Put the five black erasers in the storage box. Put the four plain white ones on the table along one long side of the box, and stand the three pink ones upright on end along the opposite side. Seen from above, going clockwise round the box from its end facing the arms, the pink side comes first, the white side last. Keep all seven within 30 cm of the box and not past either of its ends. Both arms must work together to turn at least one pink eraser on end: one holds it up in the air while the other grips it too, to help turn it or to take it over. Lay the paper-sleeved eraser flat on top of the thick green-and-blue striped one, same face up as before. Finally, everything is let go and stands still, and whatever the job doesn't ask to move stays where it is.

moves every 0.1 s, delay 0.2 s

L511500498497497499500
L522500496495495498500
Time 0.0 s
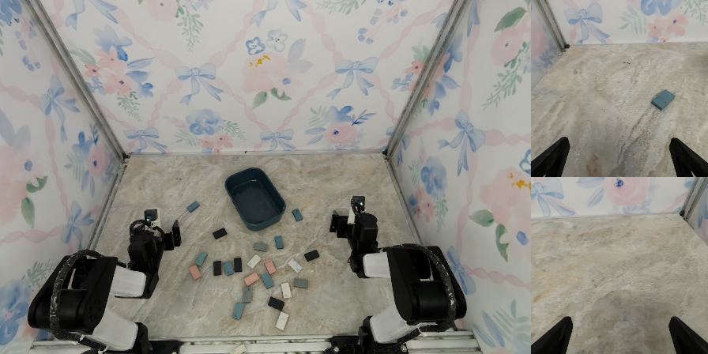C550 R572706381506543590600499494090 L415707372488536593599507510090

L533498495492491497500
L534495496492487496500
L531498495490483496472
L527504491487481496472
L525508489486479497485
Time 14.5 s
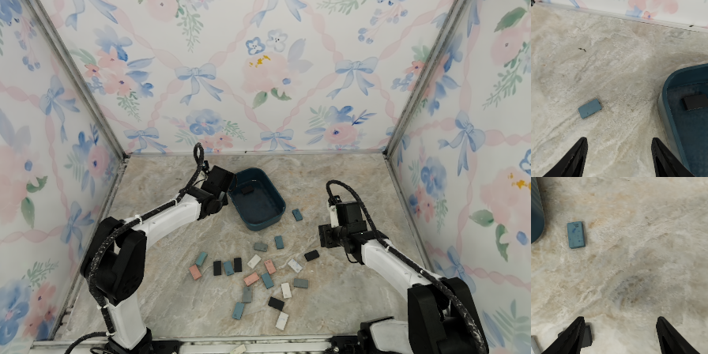C550 R553707363490583555598499519067 L450696391477573564596505529056

R487509477483493496500 L478495475495511494500
R486509477483493496500 L478497474495511494500
R487509477483493496500 L477499473495511495500
R487510478483494496500 L477501471494512495500
R487510477483494495500 L477503471494512496500
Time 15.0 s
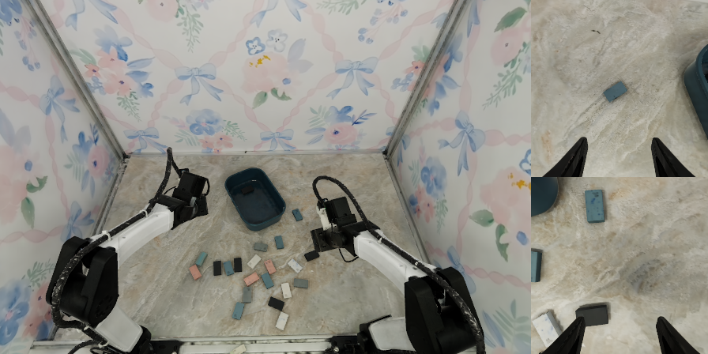C550 R548709358490591541596499527067 L438697382484579559598504521056

R488511478484494495500 L478504472495512496500
R490511480485495496500 L481504473495512496500
R495509483488497496500 L489502479497510497500
R497508486490498497500 L493500483498510497500
R497506488493498498500 L496500485500509497500
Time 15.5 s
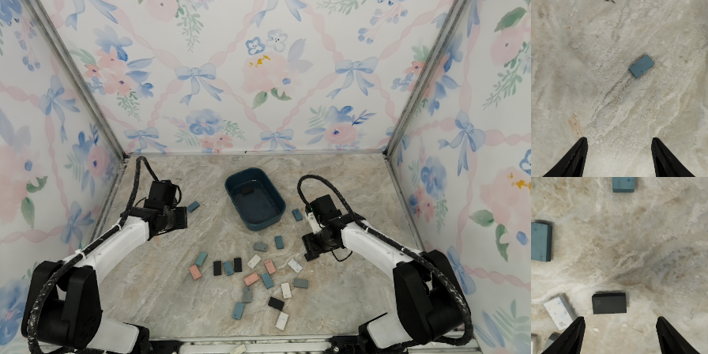C550 R543712353492596525594499535067 L426700371491585552599503513056

R498506490494499498500 L494500486500507497500
R498505491494499498500 L495499487501506497500
R499505492494499498500 L498497491501506497500
R499504493495499499500 L501496493502505497500
R499503494496500499500 L502495494502504497500
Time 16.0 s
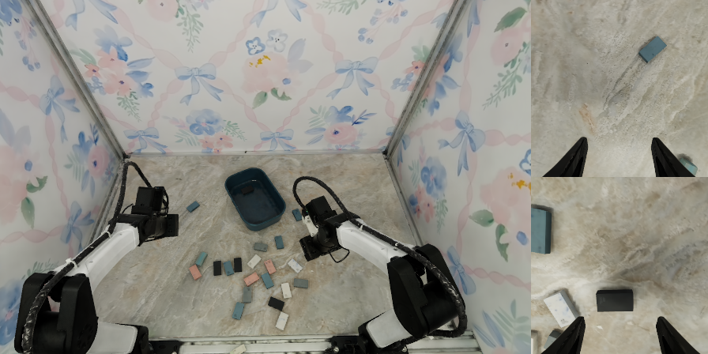C550 R542715351493598521593499537067 L421703366494587549600503507056

R499503494496500499500 L501496493502504497500
R499504494496499499500 L499496493502503498500
R499505494496499499500 L498497492502503498500
R499504495496499499500 L500497493502503498500
R499503495497499499500 L502496495502503497500
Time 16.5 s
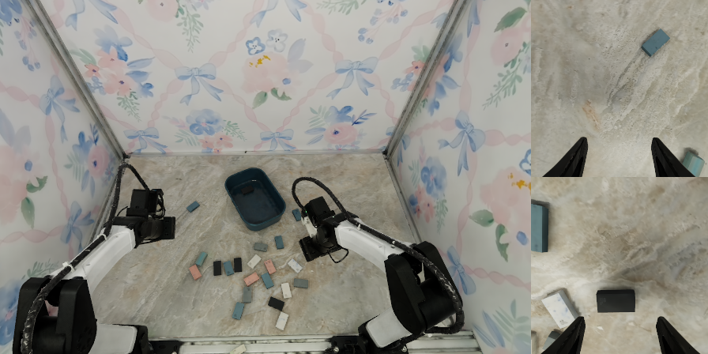C550 R541716350494598519593499537067 L419703364496588548600503504056

R499502495497499499500 L504494497503503497500
R499501495 L505494498503502497500
R500501495 L505494498503502497500
R500501496 L505494498503501497500
R501501496 L504494499503501498500
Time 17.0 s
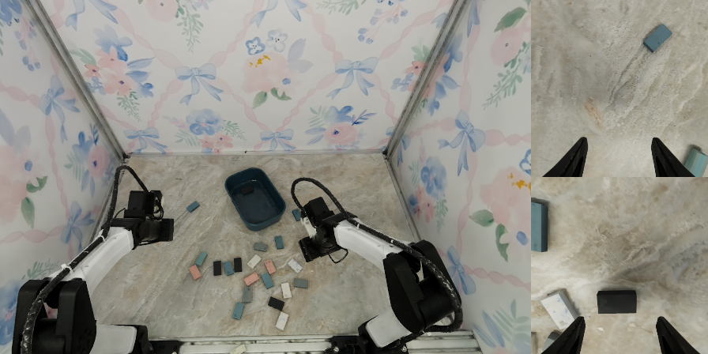C550 R541716350494598518593499537067 L418704363497588548600502503056

R500500497 L503496500
R500500498 L502499501
hold
hold
L500499502
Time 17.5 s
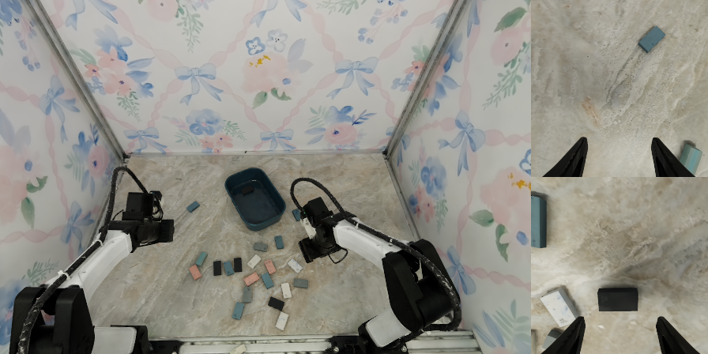C550 R541716349494598516593499537067 L419703362499587549600501502056

hold
hold
hold
hold
R500506501
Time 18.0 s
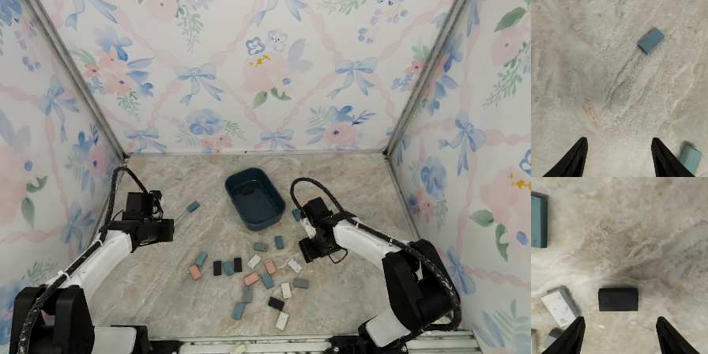C550 R541716349494598517593499537067 L419702363499587550600501502056

R499512501
R499515500
R499516500500499501500
R500513498
R501512497
R501512498
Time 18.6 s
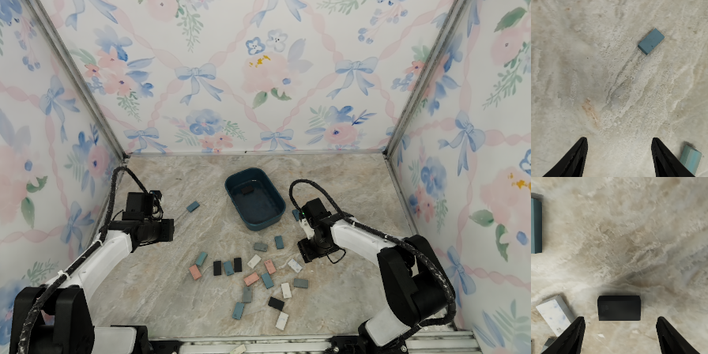C550 R540719350494599516593500538067 L419702363499587550600501502056

R501514498
R502515497
R502513496
R502509496
R502507497
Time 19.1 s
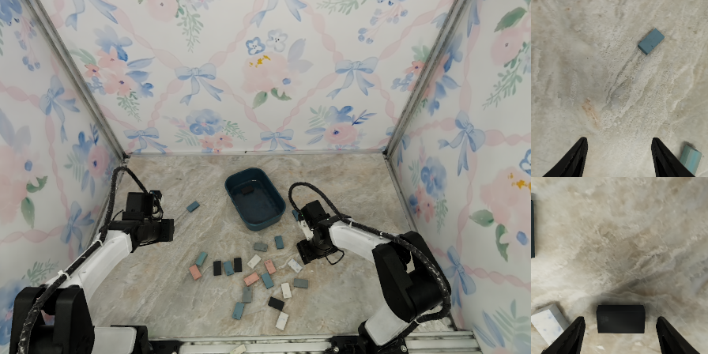C550 R540723351493598516593500538067 L419702363499587550600501502056

R502506496
R502506495
R502505495
R501503498
hold
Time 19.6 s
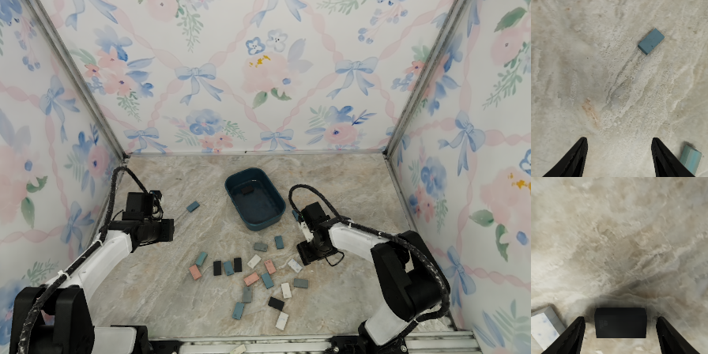C550 R540724350493598516593500538067 L419702363499587550600501502056

hold
hold
hold
R501500499500500500468
R501500499500500500468
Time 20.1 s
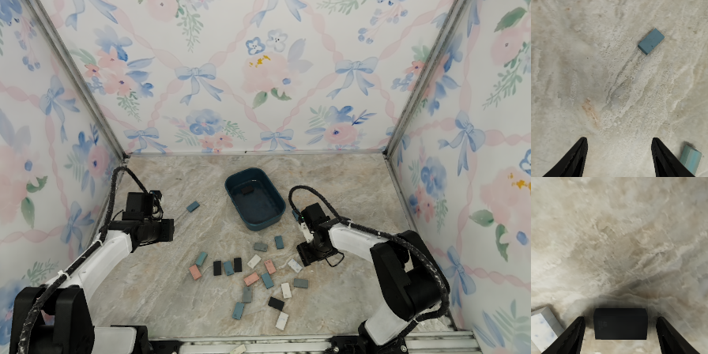C550 R540724350493598516592500538067 L419702363499587550600501502056

R501500499500500500483
R500500500500500500491
R500500500500500500491
R500500500500500500491
R500489500
R500479500
R495467505
R488456513
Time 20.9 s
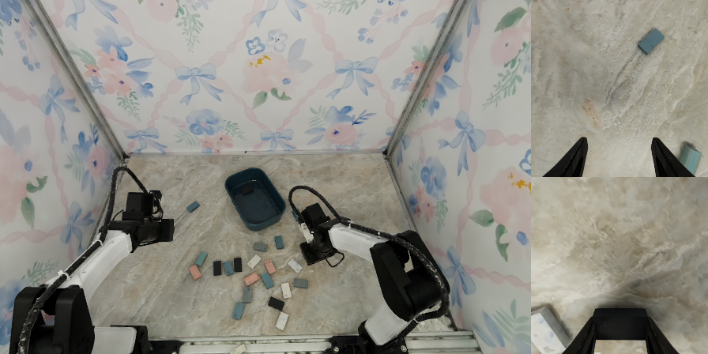C550 R541724349494599515592500538044 L419702363499587550600501502056

R481454522503499501490
R478458523
R478465521500500500490
R478473519
R478477519497501498490
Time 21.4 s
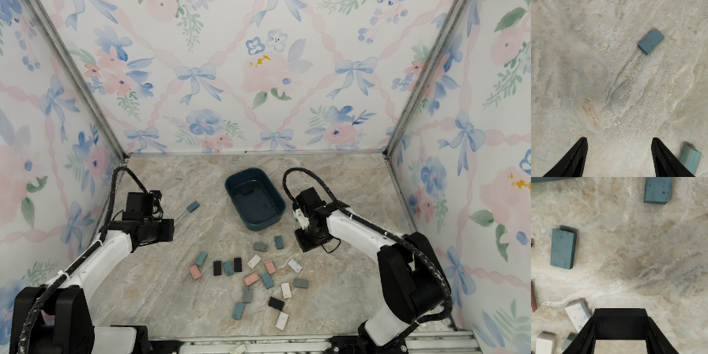C550 R533709357491598518591500541044 L419702363499587550600501502056

R477477521497501498490
R476477523
R476478523498501499490
R476481523
R475484523498500499490
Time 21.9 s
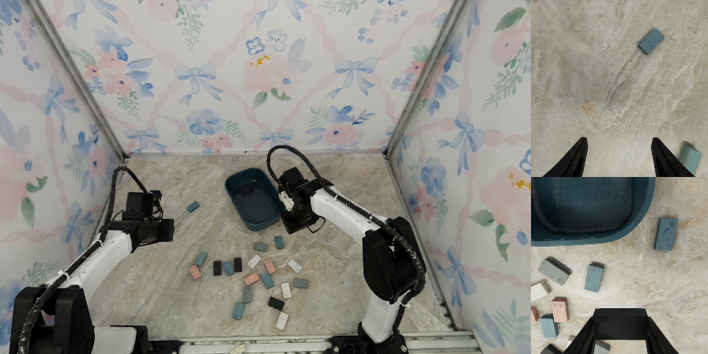C550 R522701367491598517590501543044 L419702363499587550600501502056

R474487524
R473490524
R473495524499500498490
R474499524
R476508522
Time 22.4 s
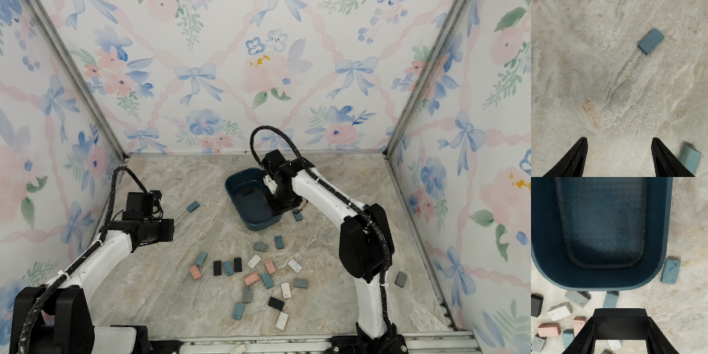C550 R510697379490598516589502545044 L419702363499587550600501502056

R477514522498501498490
R482523519498501498490
R484529516
R489534511
R491532510
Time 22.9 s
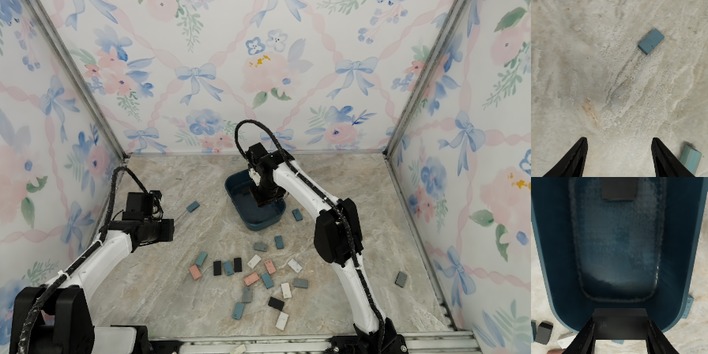C550 R500704388490598515588502547044 L419702363499587550600501502056

R492523509
R494521507
R496520506
R497521504
R497519505
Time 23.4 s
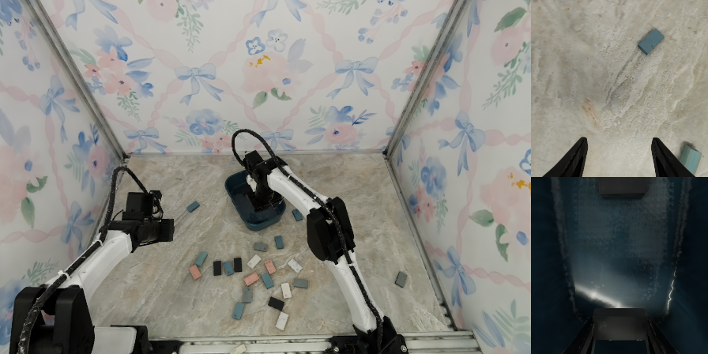C550 R498714389491599513588502547044 L419702363499587550600501502056

R497517505
R497512504
R498512503
R498512502
R499514502
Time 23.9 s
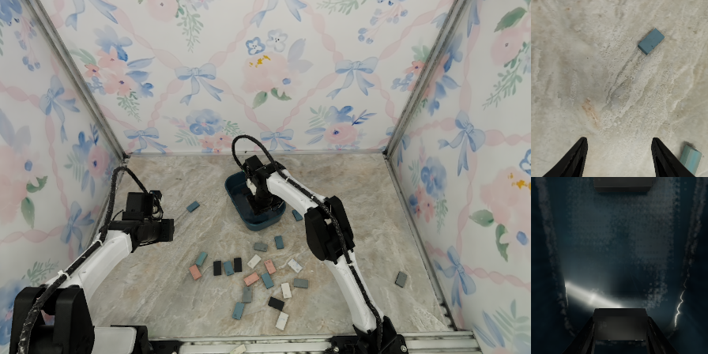C550 R497718390491599514588502547044 L419702363499587550600501502056

R499515501
R499513502
R499510501
R498507502
R499506501
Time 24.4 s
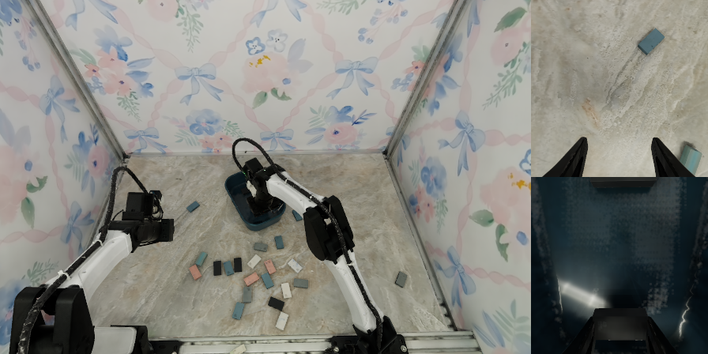C550 R497721390491599514588502547044 L419702363499587550600501502056

R499506501
R499506501
R500505500
R500503501
R501499502
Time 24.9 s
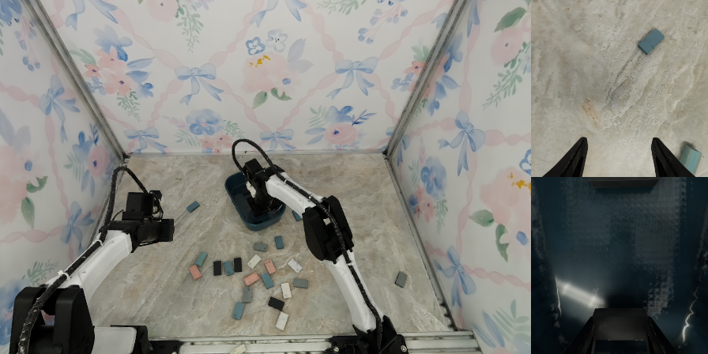C550 R497723390491599514589502546044 L419702363499587550600501502056

R501498502
R500498502
R500498501
R500498501
R500498501
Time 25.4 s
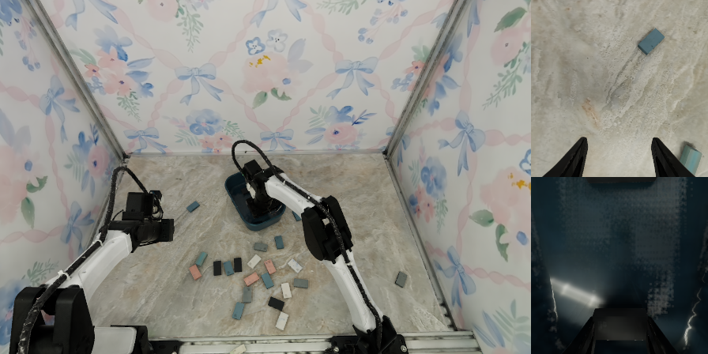C550 R497723390492599514589501546044 L419702363499587550600501502056

R500498501
hold
R500498501
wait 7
R499499500500499500517
R499499500500499500517
R500499500500499500513
hold
R501502498
R500502498
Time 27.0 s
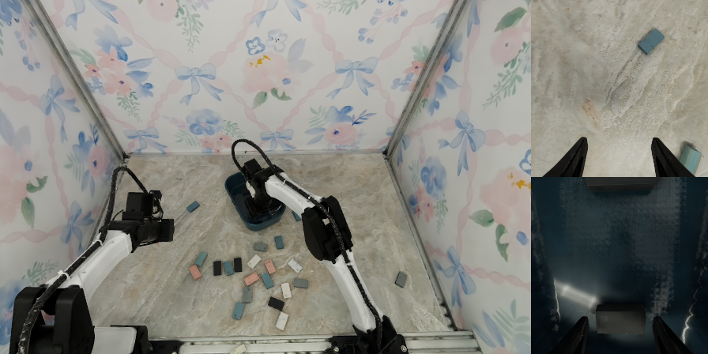C550 R497722391491598515589501546060 L419702363499587550600501502056

R501491498
R501480498
R501465498
R500456497
R501453492500496500500
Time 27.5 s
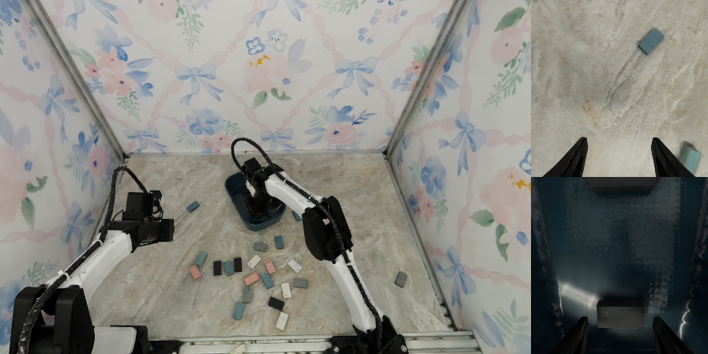C550 R497719391491599515589501546060 L419702363499587550600501502056

R502454486500493499500
R501457476500488499500
R498453469501483500500
R494452464503478502500
R492456462504474504500
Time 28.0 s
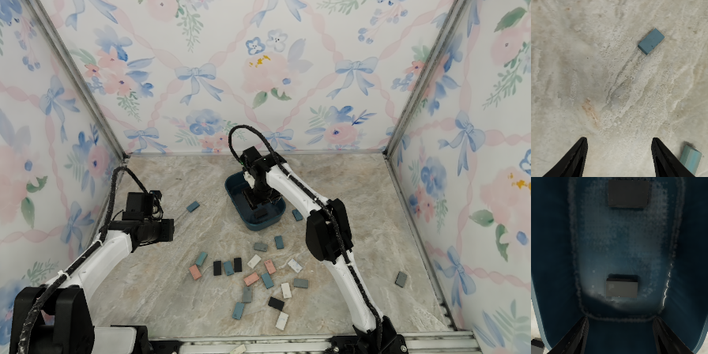C550 R497705388492599514584499554060 L419702363499587550600501502056

R491469461504472504500
R488480463504471505500
R486489465504471506500
R484492466505470507500
R483494467505470508500
